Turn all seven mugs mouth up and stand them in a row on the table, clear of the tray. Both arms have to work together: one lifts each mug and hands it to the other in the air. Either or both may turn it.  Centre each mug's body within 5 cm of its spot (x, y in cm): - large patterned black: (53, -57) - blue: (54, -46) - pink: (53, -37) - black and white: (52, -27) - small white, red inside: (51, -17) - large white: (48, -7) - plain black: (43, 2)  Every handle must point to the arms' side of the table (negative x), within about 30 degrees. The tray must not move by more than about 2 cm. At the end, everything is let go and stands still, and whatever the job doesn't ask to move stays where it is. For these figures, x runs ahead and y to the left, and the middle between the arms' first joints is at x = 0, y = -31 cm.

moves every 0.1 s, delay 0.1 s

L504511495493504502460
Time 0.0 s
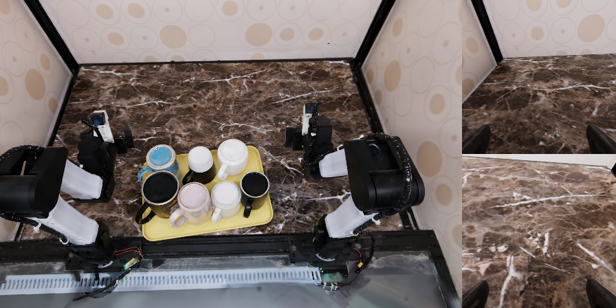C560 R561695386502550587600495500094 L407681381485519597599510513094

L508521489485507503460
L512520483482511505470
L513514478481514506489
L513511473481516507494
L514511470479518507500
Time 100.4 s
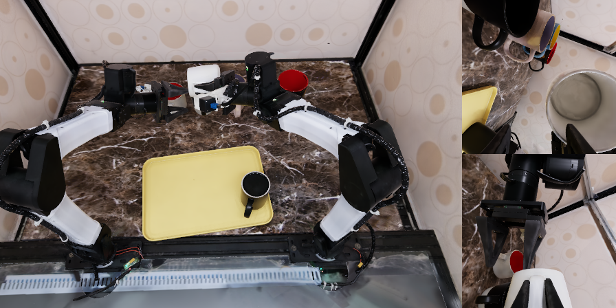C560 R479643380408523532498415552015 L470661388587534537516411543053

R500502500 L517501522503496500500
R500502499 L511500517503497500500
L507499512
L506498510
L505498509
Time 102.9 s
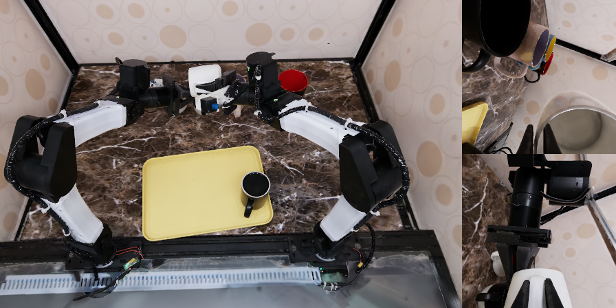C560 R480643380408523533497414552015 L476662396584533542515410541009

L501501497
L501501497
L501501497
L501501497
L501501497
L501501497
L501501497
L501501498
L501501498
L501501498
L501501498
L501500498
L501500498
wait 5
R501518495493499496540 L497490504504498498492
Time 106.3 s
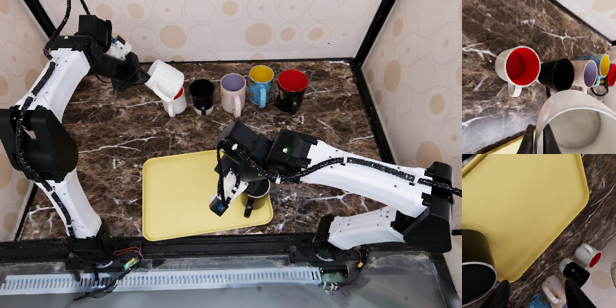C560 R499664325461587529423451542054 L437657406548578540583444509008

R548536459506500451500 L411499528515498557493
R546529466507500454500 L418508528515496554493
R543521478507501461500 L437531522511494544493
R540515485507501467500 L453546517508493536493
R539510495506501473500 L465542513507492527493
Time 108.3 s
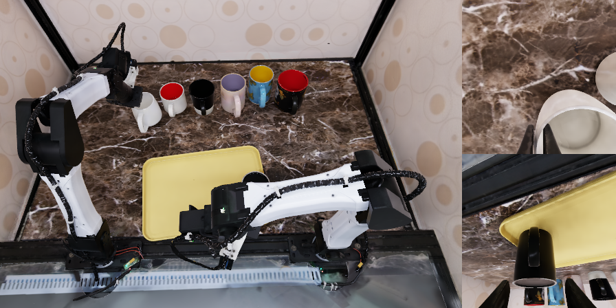C560 R509676306513591539406499534054 L418688412496588548598511487008

L480510497498490507493
L480510497498489507493
L480510497498489507493
L479510497498489507493
L479510497498489507493
L480510497498490506493
L481509496497491506493
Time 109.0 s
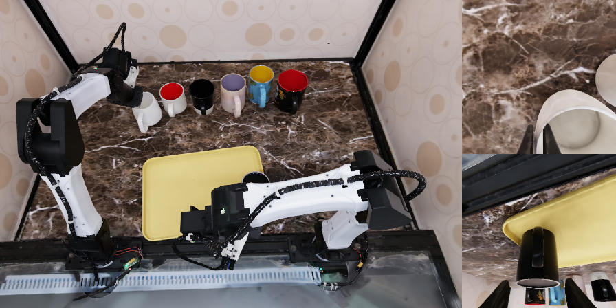C560 R511677306515591539406501534054 L418688412496587549598512487008

L482509496497491506493
L482509495497492506493
L483509495497493506493
R500514503500500500492 L488507496497495505493
R502528507500500500492 L493505497498498503493
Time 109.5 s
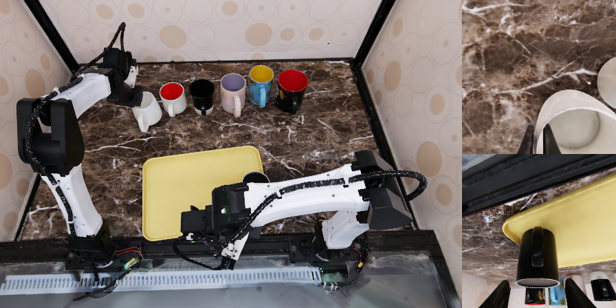C560 R511677306514591539406500534053 L418688413494587549599512490008

R504545512500500500495 L498502498499501502493
R501553515 L502500499499503500493
R495548514500499504500 L502500499499503500493
R490541511500499505500 L502500499
R487527507500498505500
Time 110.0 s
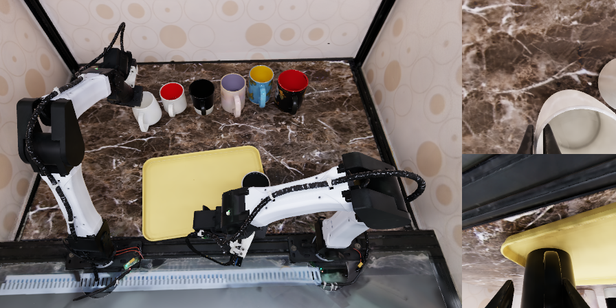C560 R516693310518591538407504536047 L418688413494587549599512490008

R489518505500498503500
R491510503
R494507502
R498507502
R499506502
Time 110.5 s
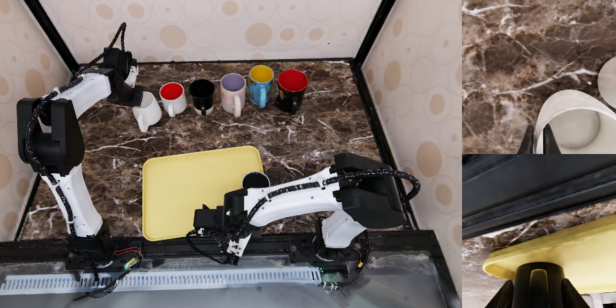C560 R513697312513592538406499535047 L418688413494587549598513488008

R500506502
R500505501
R500503500
hold
hold
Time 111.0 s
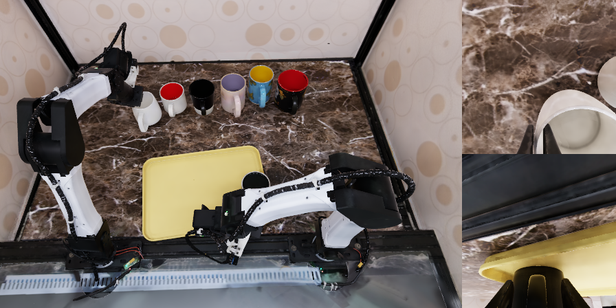C560 R513698312514591538406500534047 L418688413494587549598513488008

hold
hold
R501500500500500500460 L500491504504500500539
R501500500500500500460 L500481510508499500539
R500500500500500500475 L499481511508499501526
R501500500500500500486 L498480512508499501500
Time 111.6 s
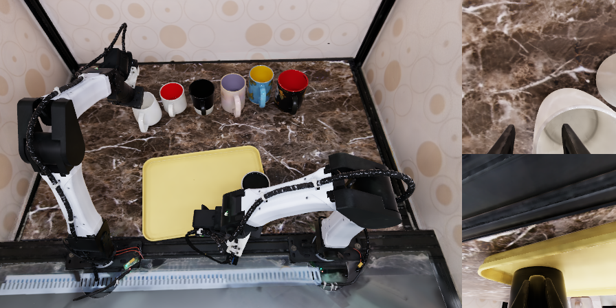C560 R513699312514591538406500534015 L418689412495588548598512487045

R504493504503500499486 L498474512510499501500
R507486507506500498486 L498468512511499500500
R504474508508499501490 L499456510513499500500
R502463509510498504490 L499444509515499500500
R490447513510497514490 L503430499511498497500
R477436517509495522490 L506418490508497494500
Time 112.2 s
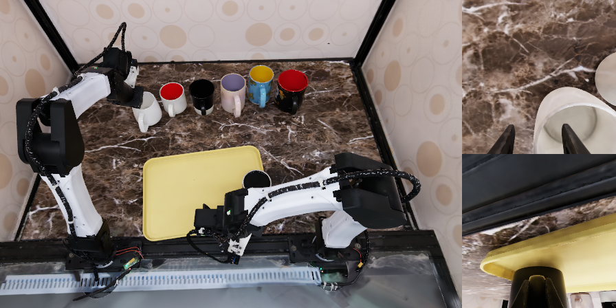C560 R514695312513591540406498534015 L418687412496588548598512487045

R466433529507496531490 L521420484503493479500
R462435541505497535490 L534430478498489465500
R463442549504498537490 L541450476494487457500
R458445548502496539490 L543463477492487453500
R451443546502493542490 L542466479492487453500
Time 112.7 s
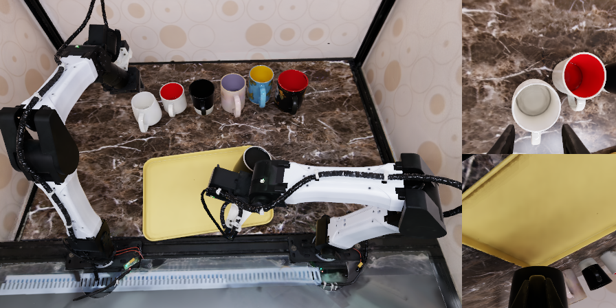C560 R508678324484590541412468535015 L428668407518588544598482496045

R448440547503492545490 L540462483494486452500
R446434550505491548490 L540460484495486452500
R445427553507491551490 L540458487496486451500
R446421557509491553490 L539455491498487451500
R447417559511491554490 L538453493499487451500
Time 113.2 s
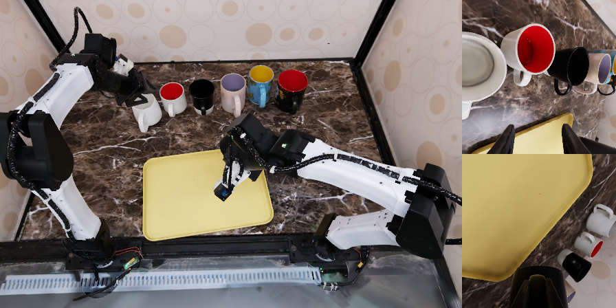C560 R500669343451579536432439542015 L442666398556575536572435523045

R449418560512491553490 L536452492500488453500
R451415560514491554490 L534452491501489455500
R455416556514492551490 L532454490502491460500
R459417552515492549490 L530456489503493464500
R464421543516493543490 L527458490505496471500
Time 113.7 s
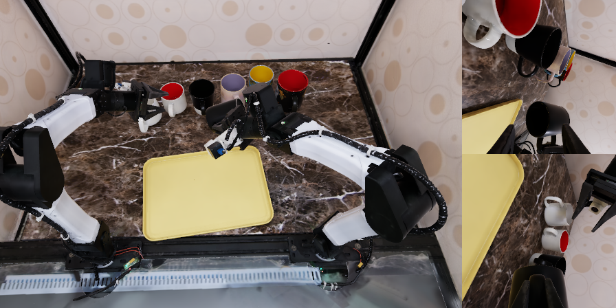C560 R491664363426557535462421548015 L451666391578549540530416544045

R468422536517493538490 L522460491506497476500
R474422527519493532490 L516462495508498482500
R478423521520493528490 L512464496509498486500
R481423516521494524490 L508466498511499490500
R483423513521494521490 L506467498512500493500
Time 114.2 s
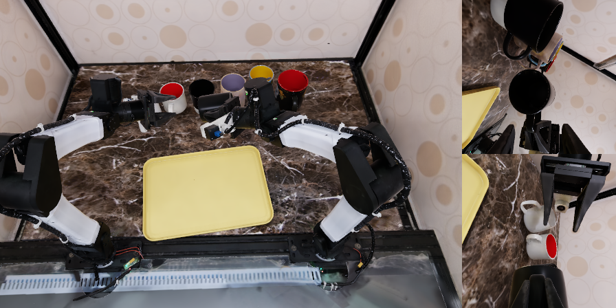C560 R485665375415540534483417554015 L459665387585532543505416553045

R485425510521495519490 L504468499512501495500
R486426509521495518490 L504469498512501496500
R487429508521495517490 L503471497512501497500
R488430508521495516490 L503472498512501497500
R488431508521495516490 L503473497512501497500
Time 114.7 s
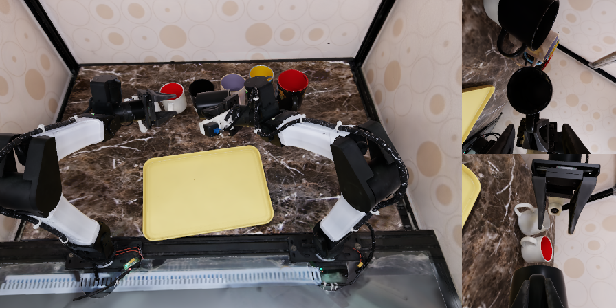C560 R483662376413535534487416553015 L459664387585528544501415553045

R489435508520496515490 L503475498510501498500
R492445506518497513490 L502483500508501499500
R496460504514499510490 L501492501504500499500
R499471502511500507490 L500498502
R500477502509501505490
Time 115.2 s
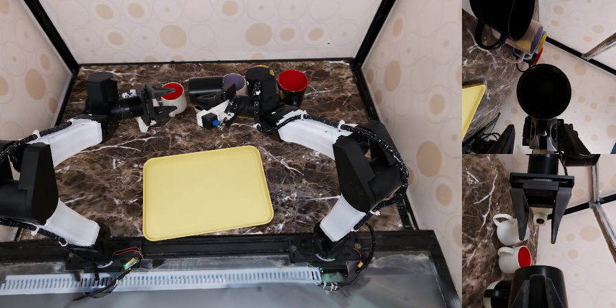C560 R480651377408523533493411544015 L460657386586522545499410544045

R501481502508501504490 L500502501
R501485502506501503490 L500503500
R501492502504501502490 L500503500
R500498501 L500503500
R500502501 L500503500
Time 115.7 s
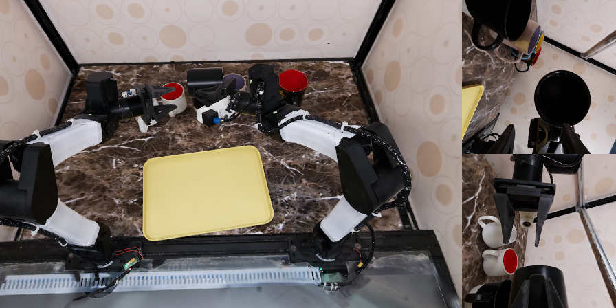C560 R480645378408516535498407537015 L460656387587521545499410544045

R500504500 L500503500
R500504500 L499503500
R501504500 L499502501
R501504500
R501504500
R500504500
R500504500
R501504500
R501504500
R500504500
R500504499 L511504506500500500508
R500504499 L522507511500500500508
R500504500 L532508517500500500505
R500503500 L534502521503500499500
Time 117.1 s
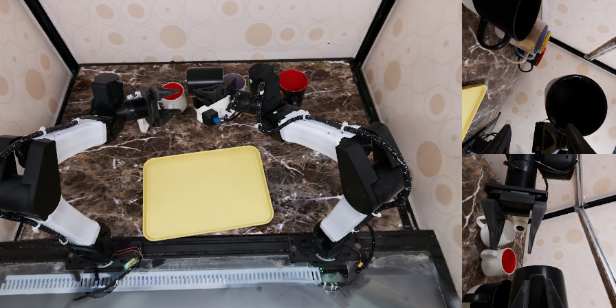C560 R480645378408516535498407537015 L465661387587524543501412548053

R500503500 L529493524505498498500
R500503500 L525489523507498498500
R500503500 L517488518506497498500
R500502500 L511487514506498498500
R500502500 L505487511505498498500
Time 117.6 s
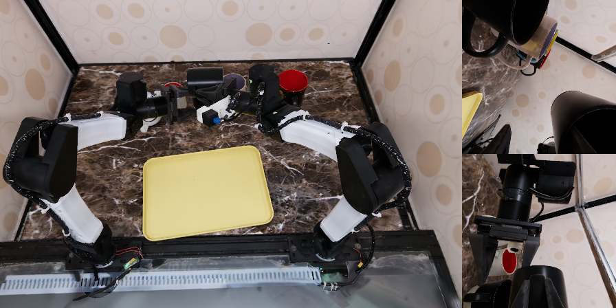C560 R480645378408516535498407537015 L475665392588524541501413549053

L502486509505498498500
L502486508505498499500
L502487507505499499500
L502487507505499499500
L502489505504499499500
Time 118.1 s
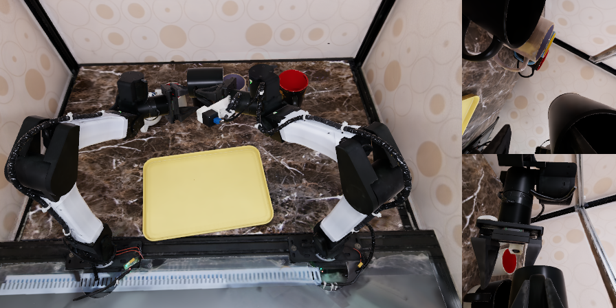C560 R480645378408516535498407537015 L475664393587523543500412547053

L502493503
L501497501
hold
hold
hold
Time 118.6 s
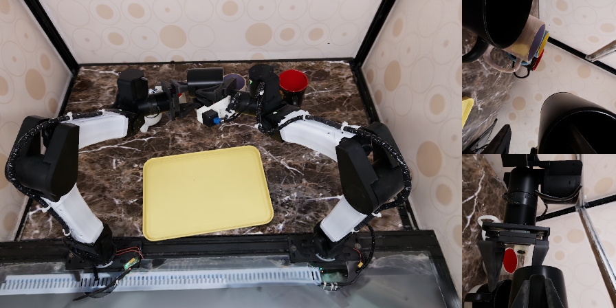C560 R480645378408516535498407537015 L476662394587521544499411545053

hold
L500500500500500500460
L500500500500500500460
L500500500500500500474
R500498500 L500501499500501500494
R500498501
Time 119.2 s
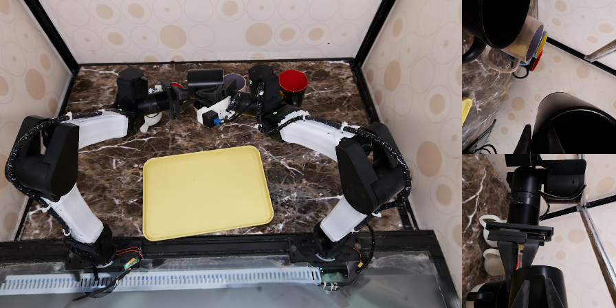C560 R480646378408517535497407537015 L476661395587521545498411545012

R500498501
R500498501
R499498501
R499498501
R499498500
R500498501
R500498501
R500516495494498497540 L499495500501501499489
R500534489489496493540 L498488501501500497489
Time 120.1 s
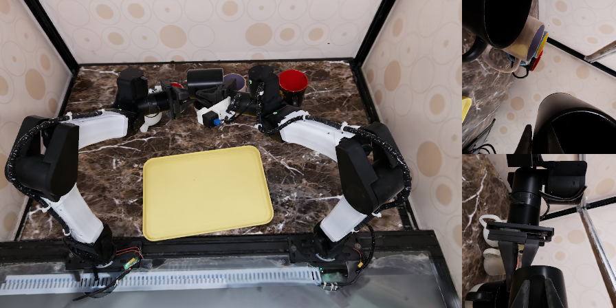C560 R480646378408517534497407536015 L476662395587521545498411546011

R508526484488497495529 L496492500499501498491
R517521479487498497500 L494492501497502499491
R533513475482504504500 L484492502498503503491
R545505475478509511500 L473491506499502507491
R546510484472515518500 L462488504502502512491
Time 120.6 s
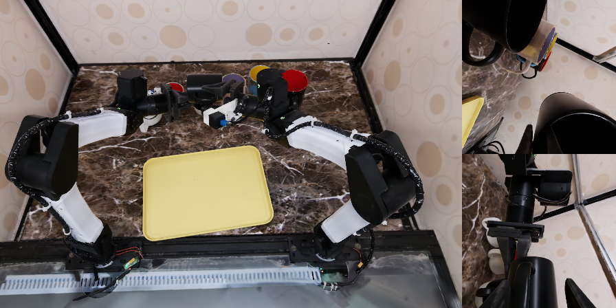C560 R486644374408514537504410543054 L473665394587527541505412547010

R541518494466518522500 L457487498503502516491
R536528502461520524500 L452484489505504521491
R537533508458522525500 L448479482507506524491
R539531509459524526500 L439472482510506529491
R540529509459526527500 L430472483512505534491
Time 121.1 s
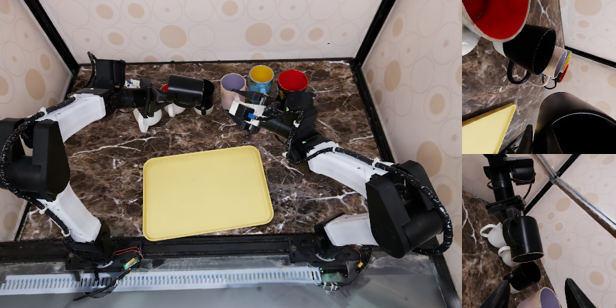C560 R502644371416501555542437566054 L454666396578547541531414541010

R541530508459527527500 L420472484512504539491
R541533508458527526500 L413473483512503543491
R543537508458527526500 L409471483513503547491
R543544507455527525500 L407468484514502549491
R543550505453527524500 L408469487514500549491
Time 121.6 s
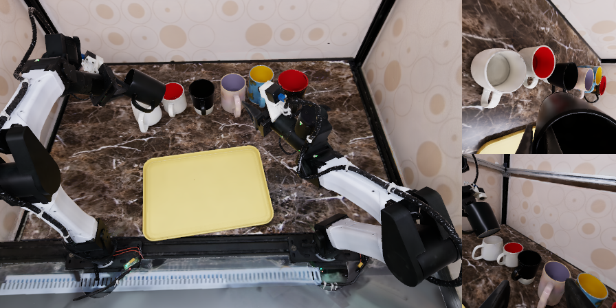C560 R516641373436496577577489563054 L422657396548572550574436522010

R542553503452527524500 L408469492514497549491
R542553501452526523500 L427500496506496543491
R541549500453526524500 L444527501499496537491
R540537500456525523500 L467547506495496527491
R539530498459524523500 L482558509492496520491
